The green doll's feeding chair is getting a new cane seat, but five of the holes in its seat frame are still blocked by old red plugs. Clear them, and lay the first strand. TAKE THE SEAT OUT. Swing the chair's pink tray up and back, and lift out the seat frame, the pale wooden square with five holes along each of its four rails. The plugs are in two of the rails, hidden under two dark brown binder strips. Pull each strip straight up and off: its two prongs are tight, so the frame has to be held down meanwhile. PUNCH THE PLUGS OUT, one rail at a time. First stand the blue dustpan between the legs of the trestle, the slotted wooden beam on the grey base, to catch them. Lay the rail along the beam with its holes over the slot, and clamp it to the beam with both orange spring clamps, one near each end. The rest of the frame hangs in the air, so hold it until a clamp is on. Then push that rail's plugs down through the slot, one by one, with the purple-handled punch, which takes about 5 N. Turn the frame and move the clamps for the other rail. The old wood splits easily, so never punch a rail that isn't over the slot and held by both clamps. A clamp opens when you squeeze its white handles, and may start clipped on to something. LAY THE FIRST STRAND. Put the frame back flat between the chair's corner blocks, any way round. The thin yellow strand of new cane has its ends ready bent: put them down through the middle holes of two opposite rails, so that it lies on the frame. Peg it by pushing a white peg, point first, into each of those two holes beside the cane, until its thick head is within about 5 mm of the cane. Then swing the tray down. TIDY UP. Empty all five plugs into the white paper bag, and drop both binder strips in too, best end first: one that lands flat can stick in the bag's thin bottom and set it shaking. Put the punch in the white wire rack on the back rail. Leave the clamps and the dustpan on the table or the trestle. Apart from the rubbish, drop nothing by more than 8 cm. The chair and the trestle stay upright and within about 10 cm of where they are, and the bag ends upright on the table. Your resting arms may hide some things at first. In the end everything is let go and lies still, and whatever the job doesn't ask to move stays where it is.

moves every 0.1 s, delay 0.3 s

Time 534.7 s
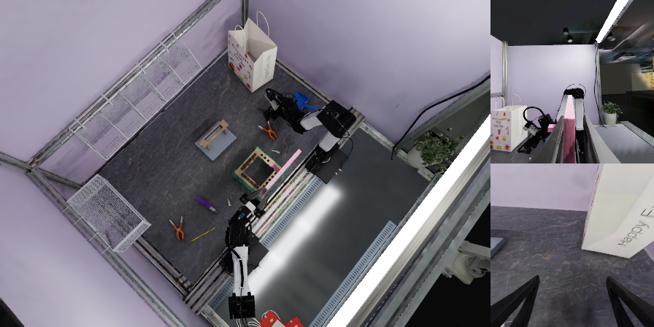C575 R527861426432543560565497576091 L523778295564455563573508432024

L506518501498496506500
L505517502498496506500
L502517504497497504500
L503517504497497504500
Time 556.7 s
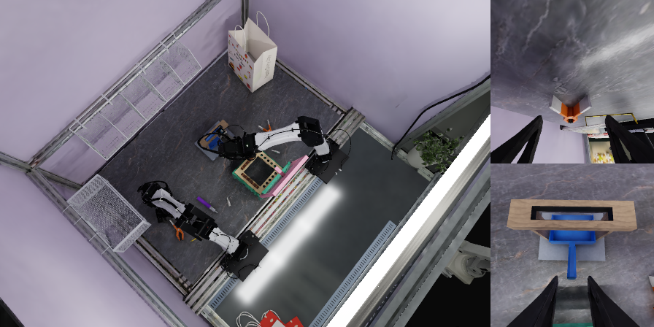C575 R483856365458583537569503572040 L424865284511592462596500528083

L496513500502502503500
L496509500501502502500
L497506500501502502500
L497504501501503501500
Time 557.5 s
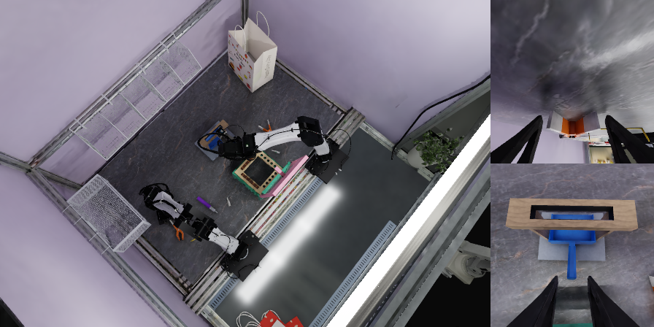C575 R483856365459583537569503572040 L423869283509593464596501529083

hold
hold
hold
hold
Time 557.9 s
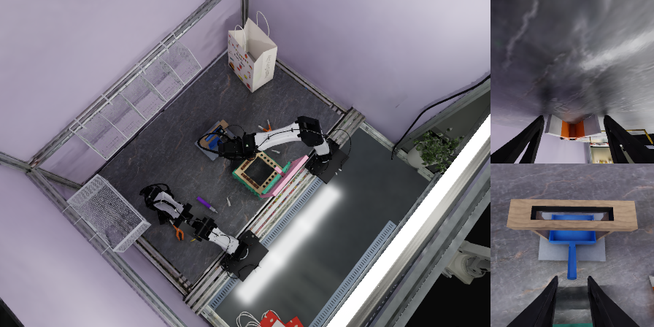C575 R483856365458583537569503572040 L423870283509593464596501527079

L499499501501500501460
L499499501500500501460
L499499501501499501460
L499499501501499501460
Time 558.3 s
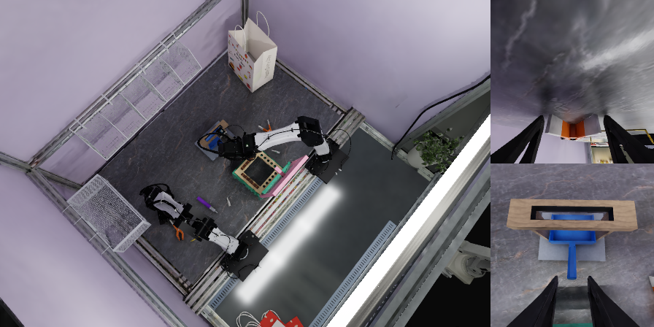C575 R483856365458583537569503572040 L423870283509593464597501526052

L499499501500499501465
L498499501500499501484
L498499501500499501484
L499499501500499501484
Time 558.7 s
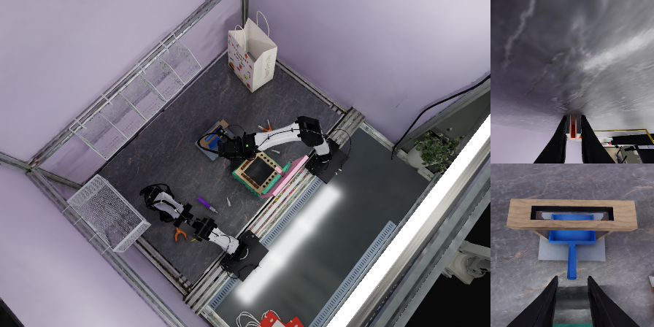C575 R483856365458583537569503572040 L423870283509593464597501526017

R506496499500491498500 L499489501
R511493497500482496500 L499478501
R520488492500468494500 L499470501
R525480488499459494500 L500462500
R525473485499453495500 L503464499
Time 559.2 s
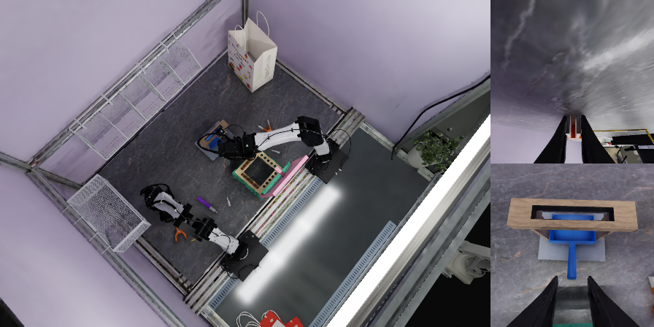C575 R485856365459585534562499578040 L422870283508593464597502526017

R523472482498449496500 L506469497
R525478479498447494506 L507478496
R530484478499446492506 L507484496498500497490
R533486478499445491505 L506486497
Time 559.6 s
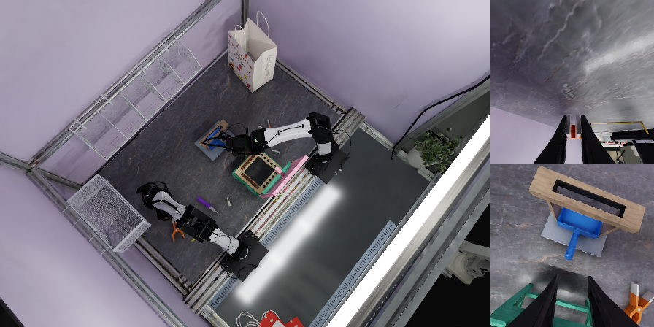C575 R491850363454587518532497595040 L421863284506594466596503526017

R536485477499445491500 L505486498
R537482477498445491500 L504487498
R535477477498445493500 L504488498
R532476478497450495500 L504489498
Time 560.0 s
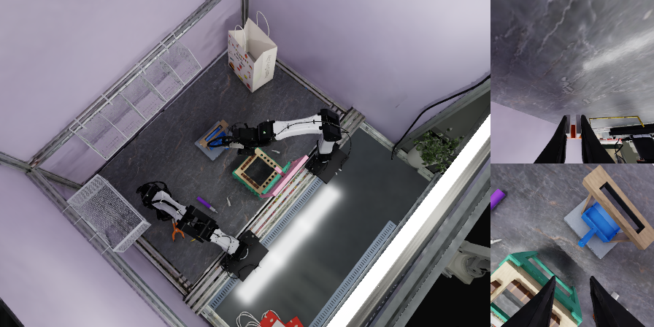C575 R498846360460592497484496599047 L422862284507593465596502526017

R531480480496456495500 L503492498
R527486484496467495500 L502495499
R522490487495476496500
R516496490495485497500
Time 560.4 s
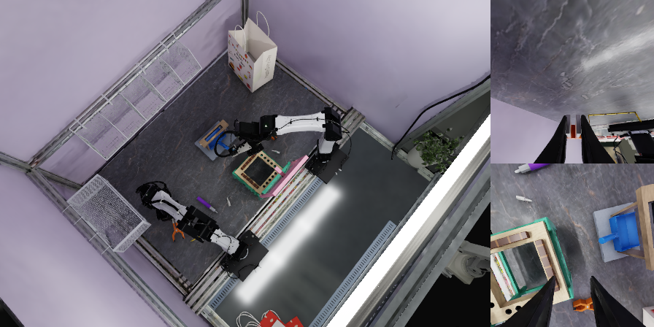C575 R503840356472594482441498581047 L422860283508593464596501526017

R511499492495491497500
R507499494495495498500
R505498495495497499500
R504498495495497500500
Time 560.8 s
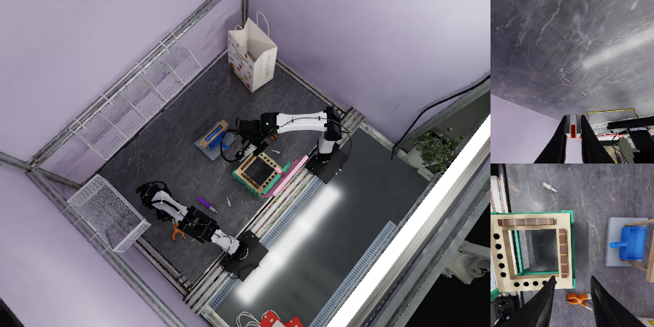C575 R507838354479595478427500569047 L423859283509593464597501526017

R504497495495498500500
R503498495495498500500
R503498496497499500500
R502498498
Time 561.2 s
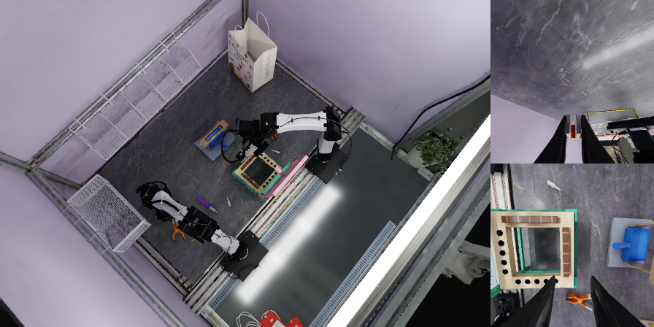C575 R508838354480595476426501567047 L423859283509593464596501526017

R502499499
hold
hold
hold
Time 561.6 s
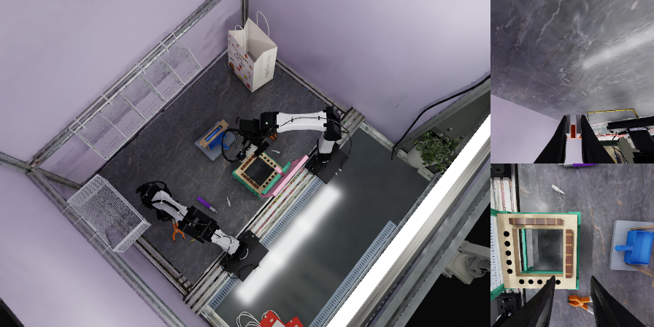C575 R508838352480594473425503566047 L423859283509593464596501526017

hold
hold
hold
hold
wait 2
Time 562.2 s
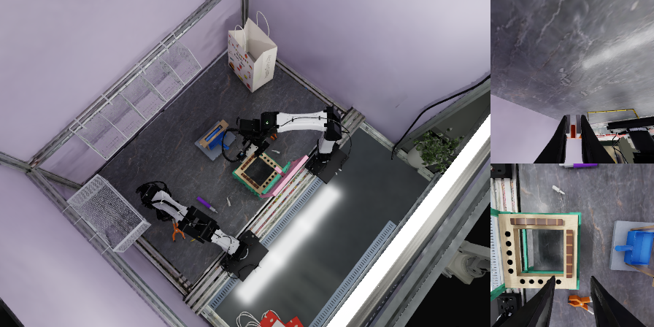C575 R508838352480594473425503566047 L423859283508593464596501526017

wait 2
R496508495
R493516489
R490522486
R487525484500502500500
R485524487
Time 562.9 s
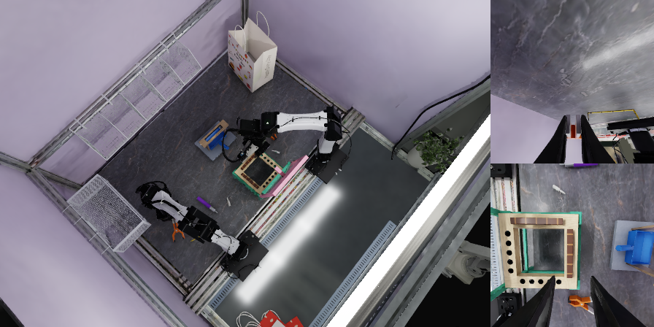C575 R508840351481594473425503566047 L422859283508593464596502526017

R485525491500503500500
R487524494
R490522496
R491520496
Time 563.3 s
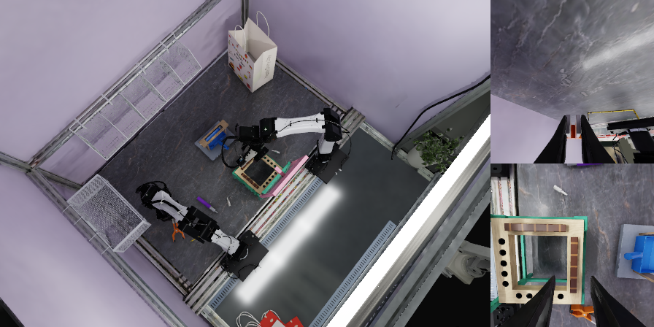C575 R506845348480594473425503566047 L422859283508593464596502526017

R492519496
R493516497501501499494
R494513497501501499494
R495510498
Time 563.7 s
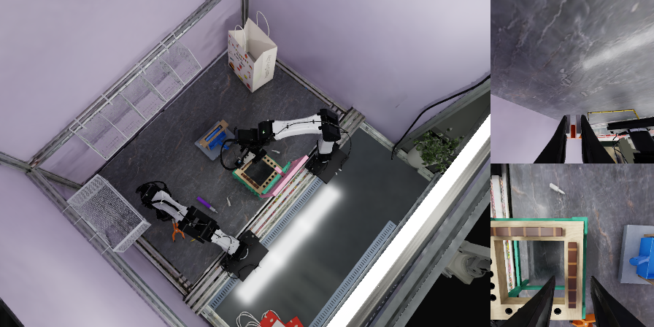C575 R505849347479594473426503567047 L422859283508593464596502526017

R496509498
R497509498
R497509498
R498508498500500498493
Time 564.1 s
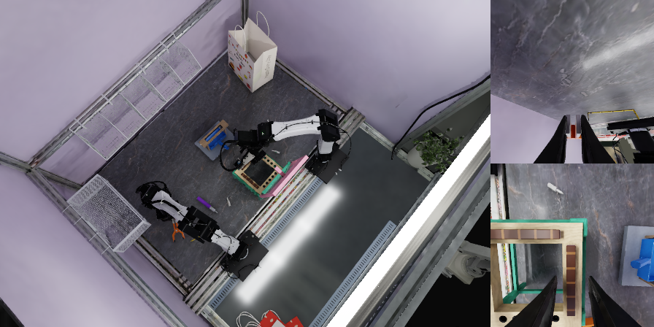C575 R504850347478594473426502567042 L422859283508593464596502526017

R498505499500500499493
hold
hold
hold
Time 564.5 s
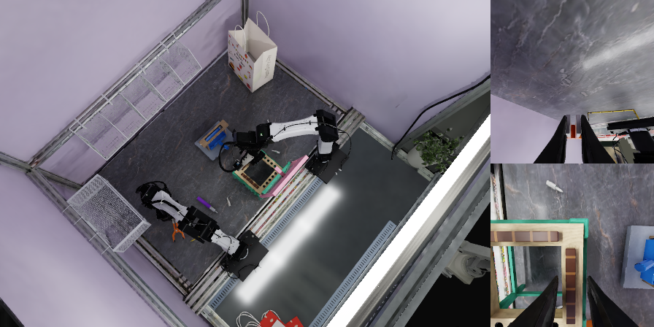C575 R504852346480594474426503567036 L422859283508593464596502526017

hold
R500499500500500500465
R500499500500500500465
R499499501500500501474
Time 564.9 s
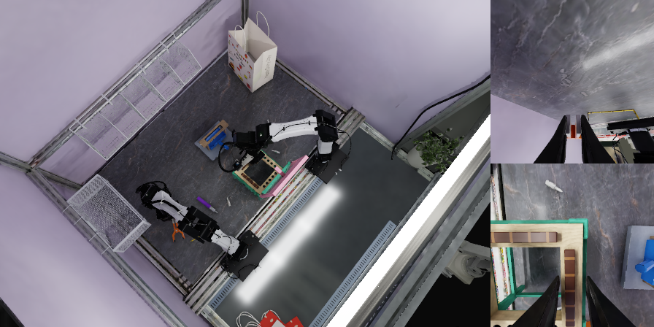C575 R504852346480594474426503568036 L422859283508593464596502526017

R499499501500500501474
R499499501500500501474
R499494502 L501496511505493506490
R498488503 L502492522510486512490
R493479509500501501490 L501486534517478519490
R487470513 L500480544523472524490
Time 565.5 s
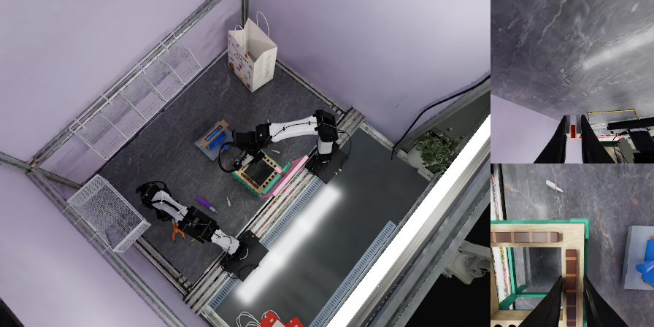C575 R504852346480594473426503567028 L422859283508593464596502527017

R484469518500511501490 L497477550528468525490
R484472524499522502490 L494478552531466524490
R493483524498533499490 L492479554534465520490
R497489524498542498490 L492479555537465518490
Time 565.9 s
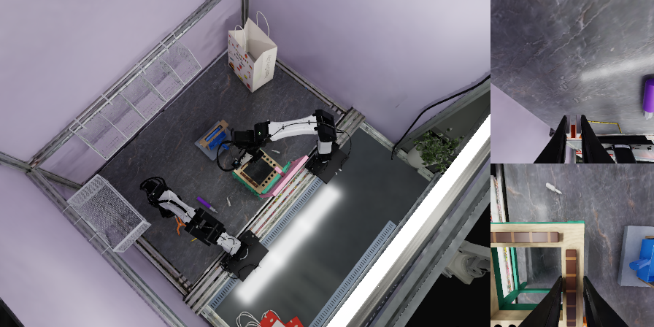C575 R500847349478594475428502569028 L425855293496598481586513549017

R495487525498547500490 L490476557540466515490
R494486527499550502490 L490473559543467513490
R493483527499551504490 L488469562546470510490
R493482527499552505490 L488467563548472508490
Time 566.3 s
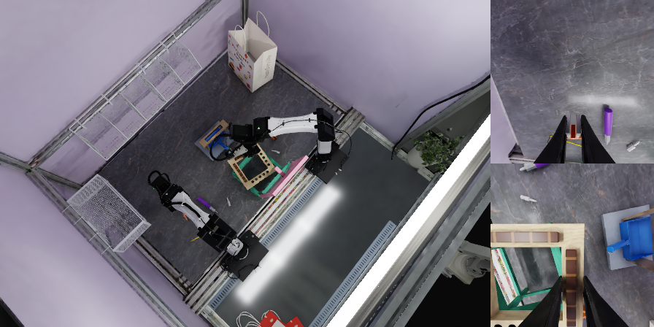C575 R500846355475595484455503589028 L427851306482598507564507577017

R493481527499552506490 L488464564550474505490
R491479528499553506490 L488461565552477503490
R490478530500553507490 L488457566554480500490
R489479531500553506490 L488453566556483498490
